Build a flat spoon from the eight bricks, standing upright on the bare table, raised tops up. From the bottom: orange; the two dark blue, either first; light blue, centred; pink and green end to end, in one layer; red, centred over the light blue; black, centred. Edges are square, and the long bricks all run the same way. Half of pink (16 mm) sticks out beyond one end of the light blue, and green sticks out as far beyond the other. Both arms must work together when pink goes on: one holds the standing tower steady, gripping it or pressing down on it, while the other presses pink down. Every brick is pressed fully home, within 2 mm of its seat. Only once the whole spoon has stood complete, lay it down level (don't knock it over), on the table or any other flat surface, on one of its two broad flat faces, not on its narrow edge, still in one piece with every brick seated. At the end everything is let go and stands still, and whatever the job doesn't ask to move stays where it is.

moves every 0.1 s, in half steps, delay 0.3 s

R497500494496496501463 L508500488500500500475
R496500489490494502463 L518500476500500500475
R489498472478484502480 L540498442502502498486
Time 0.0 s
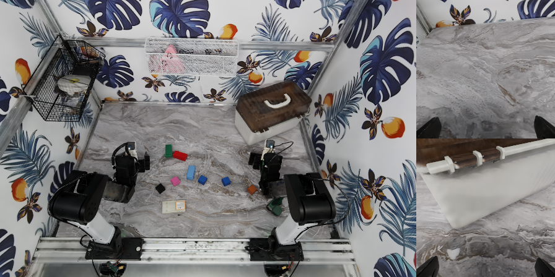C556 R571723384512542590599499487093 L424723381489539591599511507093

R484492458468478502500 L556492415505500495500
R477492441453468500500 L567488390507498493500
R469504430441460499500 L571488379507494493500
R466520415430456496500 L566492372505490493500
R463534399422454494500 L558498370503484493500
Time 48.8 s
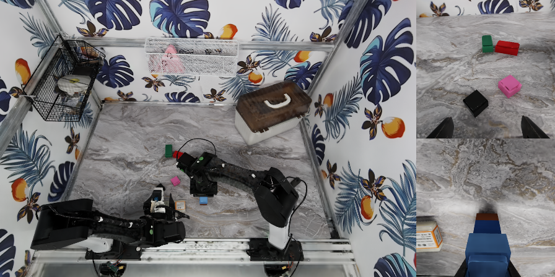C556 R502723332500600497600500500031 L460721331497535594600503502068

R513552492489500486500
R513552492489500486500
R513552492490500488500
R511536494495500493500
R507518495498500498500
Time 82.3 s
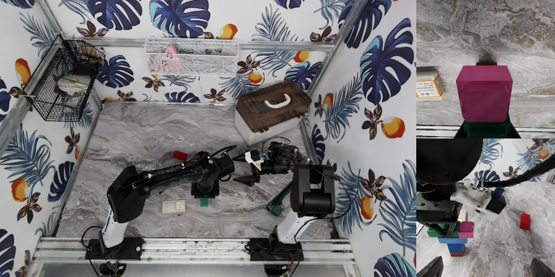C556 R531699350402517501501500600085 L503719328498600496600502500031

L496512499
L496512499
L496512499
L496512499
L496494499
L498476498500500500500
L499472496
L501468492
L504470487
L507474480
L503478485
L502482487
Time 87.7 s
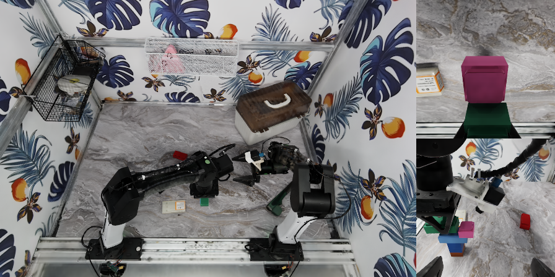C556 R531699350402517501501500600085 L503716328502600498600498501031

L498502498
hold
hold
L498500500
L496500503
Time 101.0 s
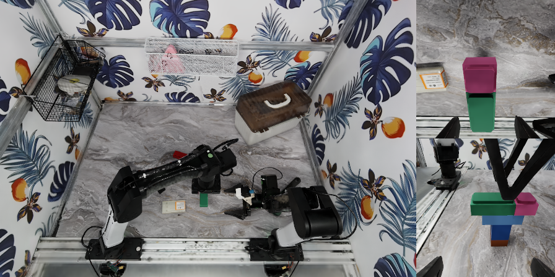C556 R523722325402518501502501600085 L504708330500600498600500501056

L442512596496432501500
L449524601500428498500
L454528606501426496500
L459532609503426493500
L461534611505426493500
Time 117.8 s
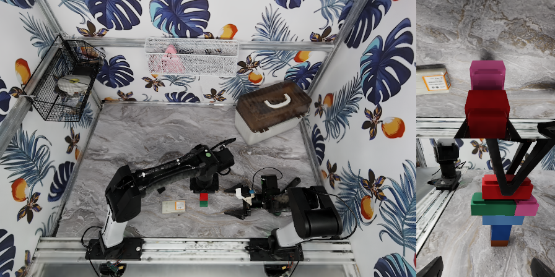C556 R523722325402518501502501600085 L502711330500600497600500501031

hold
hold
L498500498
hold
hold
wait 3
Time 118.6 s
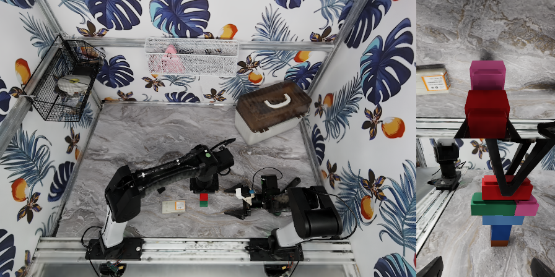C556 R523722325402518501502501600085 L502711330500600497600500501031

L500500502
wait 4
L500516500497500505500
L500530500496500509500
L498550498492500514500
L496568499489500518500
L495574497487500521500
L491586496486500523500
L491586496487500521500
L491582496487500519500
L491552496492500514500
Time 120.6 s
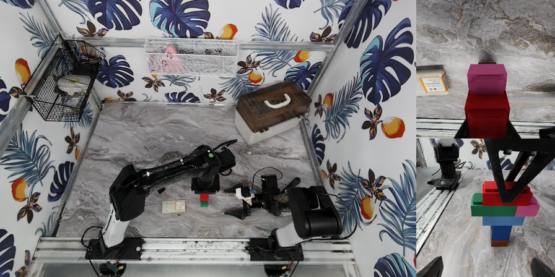C556 R523722325402518501502501600085 L503714331498600495600502501031

L496504499
L496504499
L496504499
L496504499
L496502499
L496504499
L498502498
L498502498
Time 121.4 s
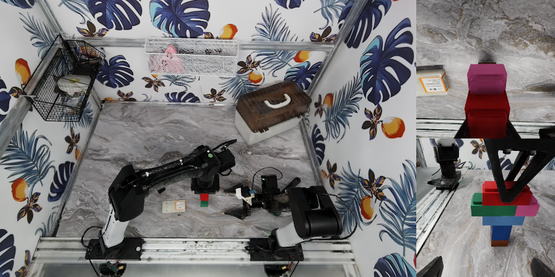C556 R523722325402518501502501600085 L503713330498600496600502501031

L498502498
L498502498
L498500498500500500520
L498498498500500500520
L498486498500500500513
L500468502
L502436502502500498507
L507406505501500496507
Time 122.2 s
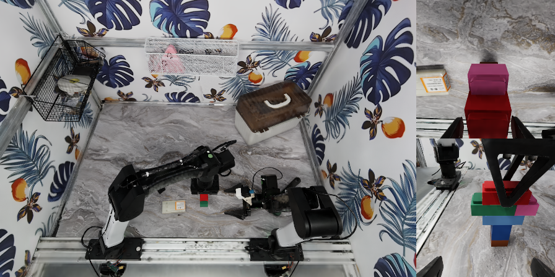C556 R523722325402518501502501600085 L502714330497600495600503501049

L492400501502496498500
L471412495498492502500
L426440487495482507500
L396446486496472503500
L368454490500460500500
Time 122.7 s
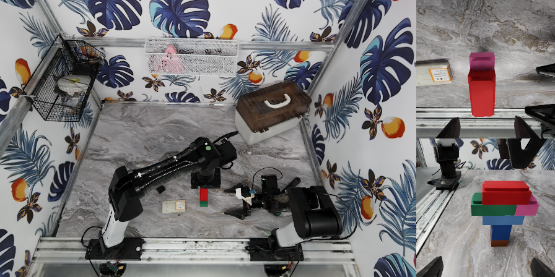C556 R523722325402518501502501600085 L503701331500600497600500501056

L360464491503454495500
L367490498503452495500
L377514508503450495500
L402542530505450495500
L421562545507452495500
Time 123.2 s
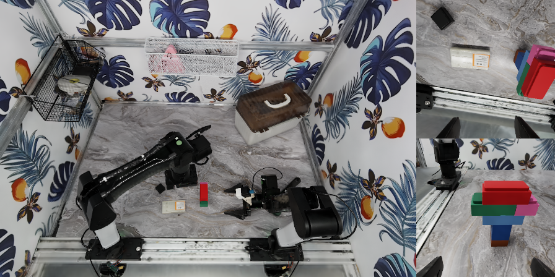C556 R523721325402518501502501600085 L479693327497600494598504520056

L449586566509456492500
L470600581511458492500
L490602587513464492500
L502602587513470492500
L508590576513476492500
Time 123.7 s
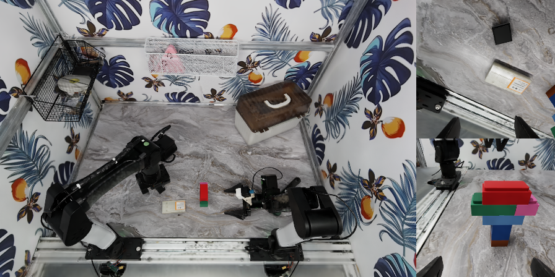C556 R523721325402518501502501600085 L456704331497600491586507551056

L510576563513482492500
L513552548513488492500
L513538536511492494500
L511522528509494494500
L510514523505496495500
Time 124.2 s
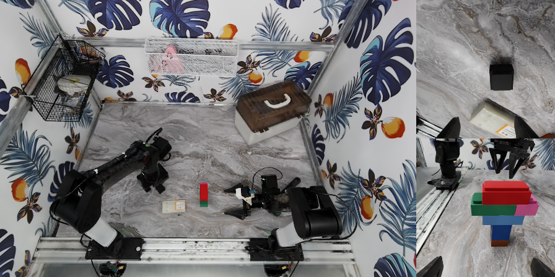C556 R523721325402518501502501600085 L453722340499600493576505564056

L508510519504496497500
L504508513
L504508513
L504506511
L504506511
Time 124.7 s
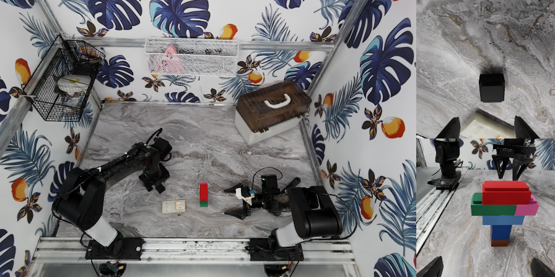C556 R523721325402518501502501600085 L454725343501600496576502565056

L503502508
L503500506
L503498504
L502498502
hold
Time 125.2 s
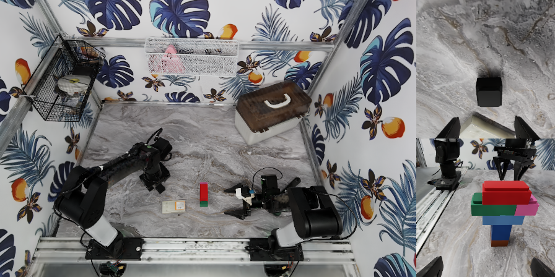C556 R523721325402518501502501600085 L454726344501600497575502566056

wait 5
L502514502500498498500
L504528499500496500500
L504554497
L501572492498494500500
L498568490
L502550498
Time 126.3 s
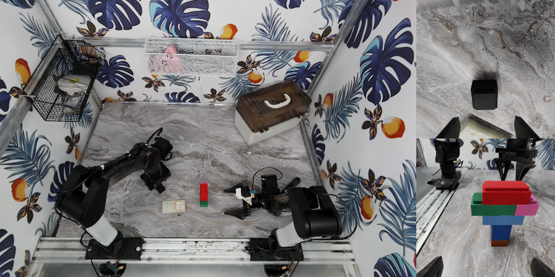C556 R523721325402518501502501600085 L455728345502600498574500567056

L504526501
L504514499
L501510494500502500494
L498510488498502500494
L496510487498502500493
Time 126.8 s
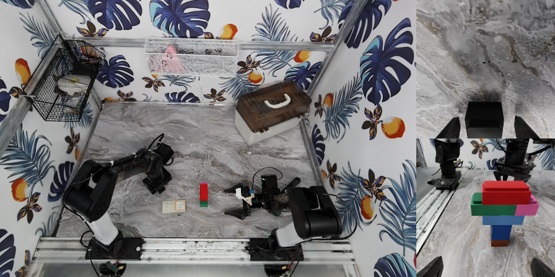C556 R523721325402518501502501600085 L455737345502600497572501569056

L496512487
L498508488496502501475
L501502496498502500477
L502500498500502500488
L500500498500500500494
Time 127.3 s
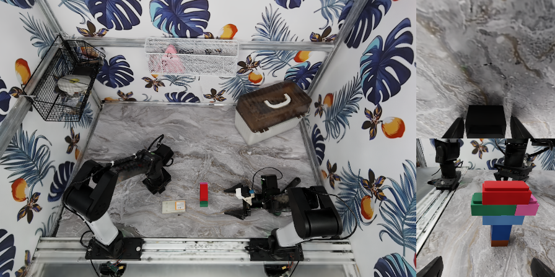C556 R523721325402518501502501600085 L455738344502600497572501569042

L500486498500500500494
L500472498500500500494
L500436498500500500504
L502404500
L524376500504510497500
L538372487500520500500
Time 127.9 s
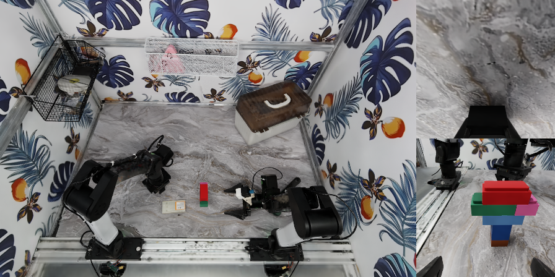C556 R523721325402518501502501600085 L454738344501600496572502569031

L565384468496534503500
L581394455493546505500
L593406451493552505500
L595418452491556508500
L595434452492558510500
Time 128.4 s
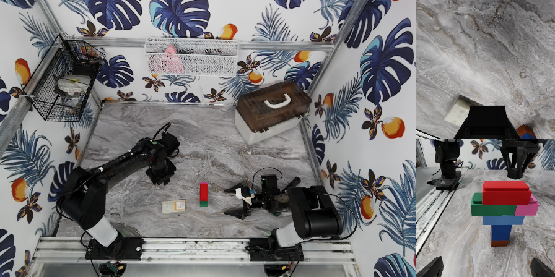C556 R523721325402518501502501600085 L465716345504600501580496560031

L597440452492560512500
L593458454494558509500
L586476458494556509500
L560506463494544509500
L543524468496534509500
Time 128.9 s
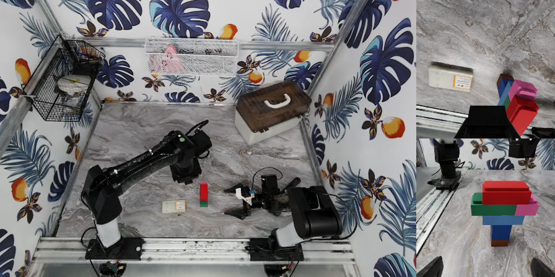C556 R523721325402518501502501600085 L490701338504600499596496526031

L520528474497520507500
L509522484499512504500
L503514493500506502500
L502510500
L502504502
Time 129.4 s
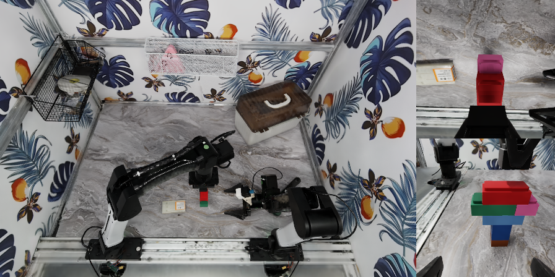C556 R523721325402518501502501600085 L502703331500600496600501503031

hold
hold
hold
L502510498
L503518495502504500500
L501520496
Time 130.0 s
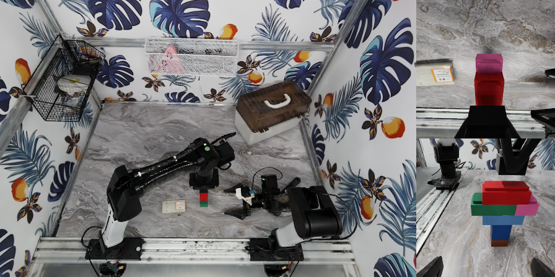C556 R523721325402518501502501600085 L502704331499600496600501502031

L504514497
L505500503503500495500
L505494503505500495500
L500494502
L500494502
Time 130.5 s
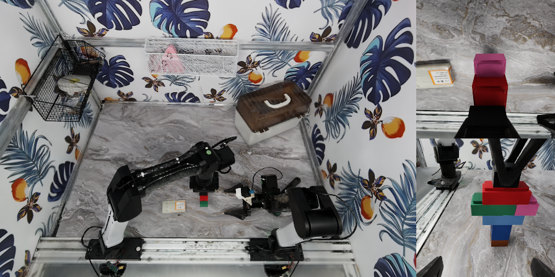C556 R523721325402518501502501600085 L502708330498600495600502500031

L501494504
L501492504
L500494502
L502494502
L502494502
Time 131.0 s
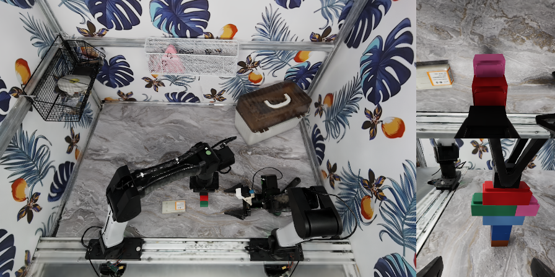C556 R523721325402518501502501600085 L502708330499600496600501500031

L502494502
L498494500
L496494501
L496494501
L496488501
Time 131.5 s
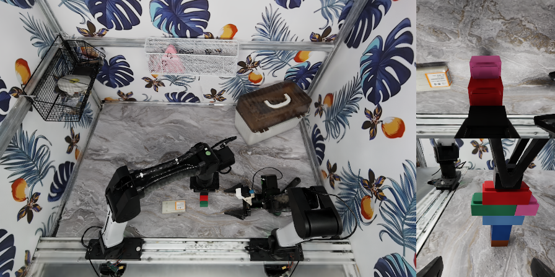C556 R523721325402518501502501600085 L503708330500600497600500500031

L498484498502500498500
L498488498
L498492498
hold
hold
hold
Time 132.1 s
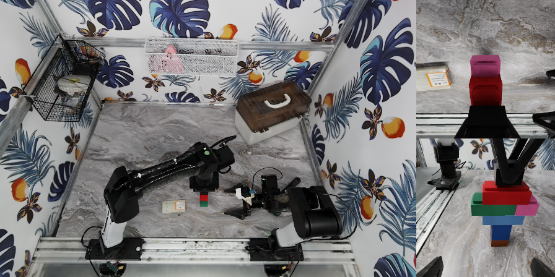C556 R523721325402518501502501600085 L503707330501600498600499500031

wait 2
L498504498496500503500
L498508498
L498508498
L498508498
L498506498
L498506498
L498508498
L498506498
L498506498
L500506498
L502506498
L502506498
L502506500
L502504500
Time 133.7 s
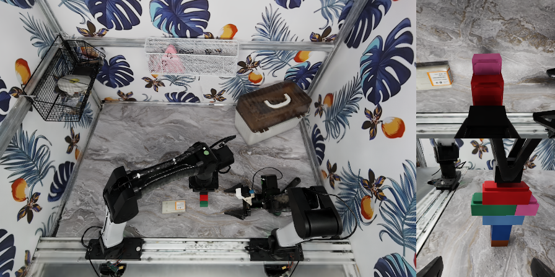C556 R523721325402518501502501600085 L502706330501600498600499500031

hold
hold
hold
hold
L498498509
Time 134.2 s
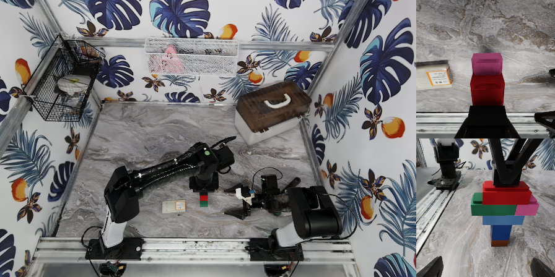C556 R523721325402518501502501600085 L502707330500600497600500499031

L495496517
L497496515
L496496513
L503494504
L506494497
L506494497
L506496497
L506496499
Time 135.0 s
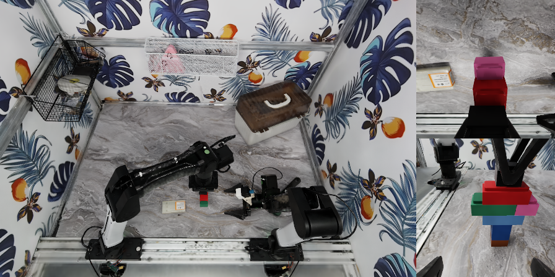C556 R523721325402518501502501600085 L502708331499600496600500499031

L504496499
L504496499
L504496499
L504496499
L504496499
L504496499
L504496501
L502496502
L502496502
L502496502
L502496502
L502496502
L502496502
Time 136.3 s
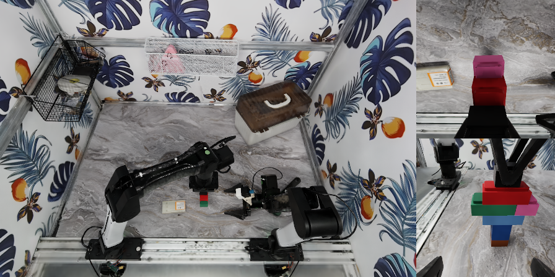C556 R523721325402518501502501600085 L502708330500600496600500500031

L504496501
L504496501
L502496502
hold
hold
hold
L500500498
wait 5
L498516498499500504500
L498530498496500509500
L498550498492500514500
L496568499489500520500
L493574497488500523500
L491588496486500525500
L489586496488500523500
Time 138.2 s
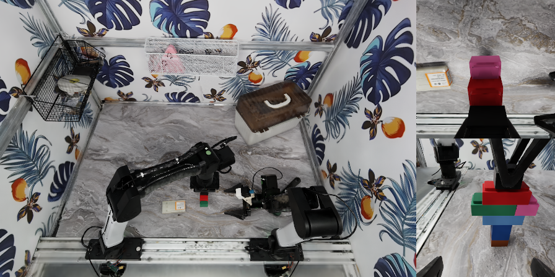C556 R523721325402518501502501600085 L503708330499600496600500499031

L489586494488500523500
L489562494493500516500
L491538496495500507500
L491524498499500504500
L493510497500500500500
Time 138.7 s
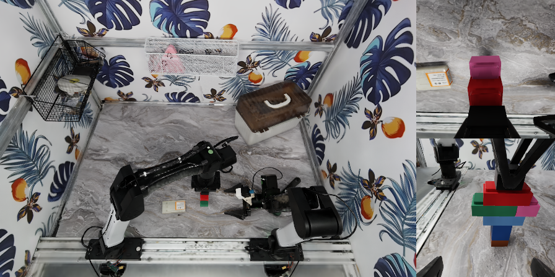C556 R523721325402518501502501600085 L503708331498600495600502500031

L493512497
L493512497
L495512497
L496512499
L496512499
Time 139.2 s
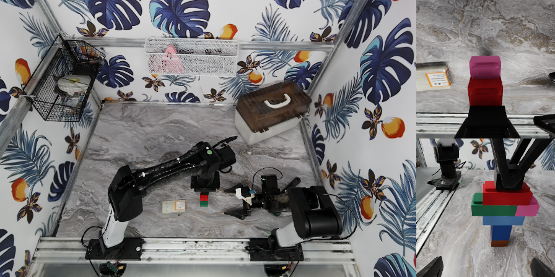C556 R523721325402518501502501600085 L503708330499600496600501500031

L496512499
L495512497
L496512499
L496512499
L496512499
L496512499
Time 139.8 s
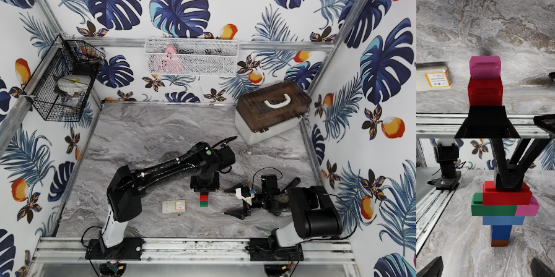C556 R523721325402518501502501600085 L503708330499600496600501500031

L496512499
L496510499
L496492499
L496474499500500500500
L494470503
L493468507
L494472511
L492478514
L492482512
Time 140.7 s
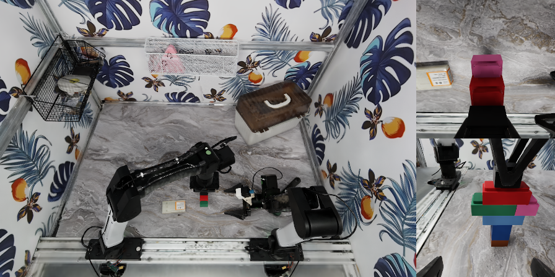C556 R523721325402518501502501600085 L503707330499600496600501500031

L494486509
L498488502
L501488496
L502488498
L502488498
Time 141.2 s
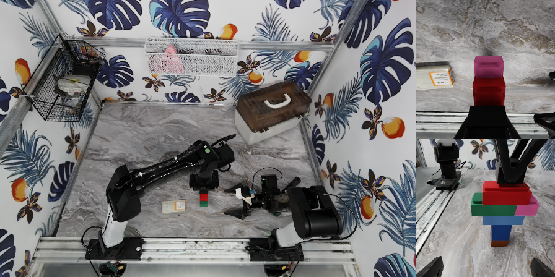C556 R523721325402518501502501600085 L502707331499600496600501500031

L500488500
L500488500
L500488500
L500490500
L500488500
L500490500
L500490502
L500492502
L500494500
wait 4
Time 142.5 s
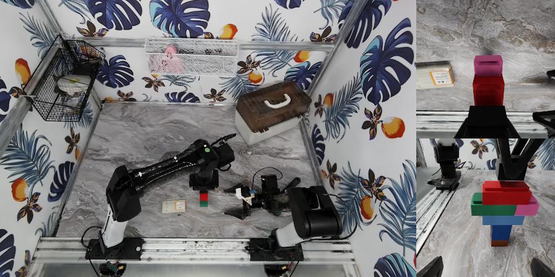C556 R523721325402518501502501600085 L502706331499600496600501500031

L502502500
L502508498
L503510495
L503512495
L503512495
L502510498
L502508498
L502508498
L502506498
hold
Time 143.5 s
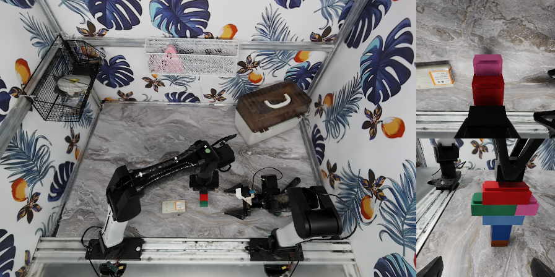C556 R523721325402518501502501600085 L502706331499600496600501499031

hold
hold
hold
hold
hold
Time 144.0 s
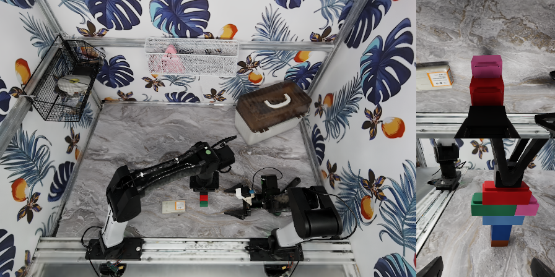C556 R523721325402518501502501600085 L502708330499600496600501499031

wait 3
L498516500499500504500
L498532500496500509500
L498550500492500514500
L500566500491500518500
L498576500489500520500
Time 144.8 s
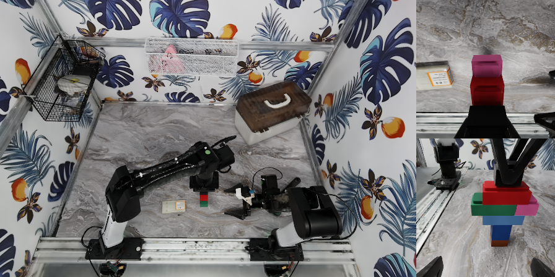C556 R523721325402518501502501600085 L502707330499600496600501500031

L496588499486500523500
L494586499488500523500
L493586497488500523500
L496562499493500516500
L496538499496500509500
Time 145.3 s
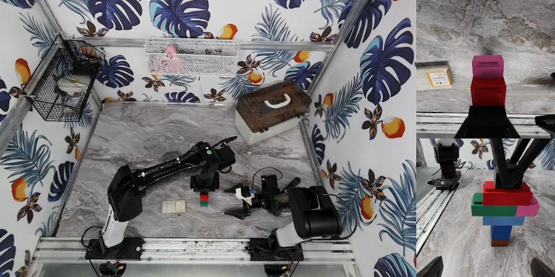C556 R523721325402518501502501600085 L503708330498600496600502500031

L498524500499500504500
L498510500500500500500
L498512500
L498512500
L500512500
L500512500
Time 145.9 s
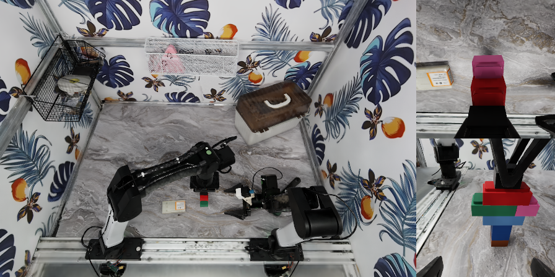C556 R523721325402518501502501600085 L502708330499600496600501500031

L500512502
L500512502
L500512502
L500512500
L500512500
L500512500
L500512500
L500512500
L500510500
L498498500500502500500
L498486500503500495500
L500488500502502498500
L500490502
L500492502
L502492502
L502492502
